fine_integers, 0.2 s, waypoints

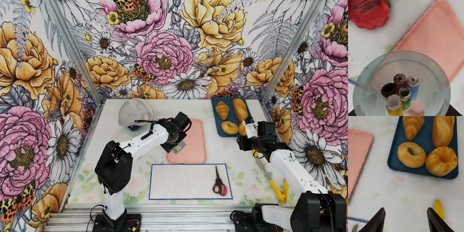R 339 -295 140, 66 11 -75, 17 -99 0, 59. L 347 59 114, 37 -4 -93, 63 -73 28, 79. Camera -131 53 886, 65 0 -76, 0 -100 -1
33918,-29490,13950,-28710,-2409,-10944,5889,34718,5879,11377,27211,10695,5033,7887

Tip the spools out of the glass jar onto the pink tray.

33919,-29486,13942,-28717,-2415,-10931,5962,34473,2057,10556,26822,10901,2973,6878
